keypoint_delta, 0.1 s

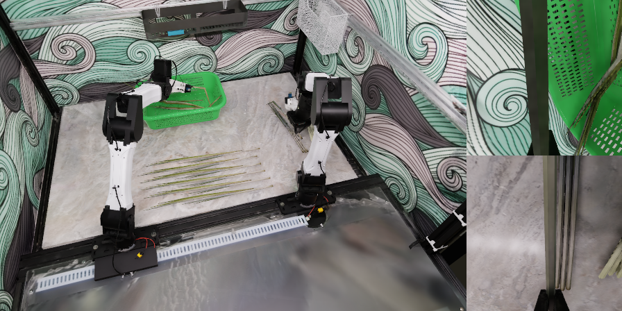R 252 854 871, -5 100 5, 93 3 36, 6. L -298 773 1078, -27 45 85, -20 84 -51, 2. Camera 929, 0 75 66, 100 0 0

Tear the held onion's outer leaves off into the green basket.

R502522498513501498505500494 L491525500492504494490513491
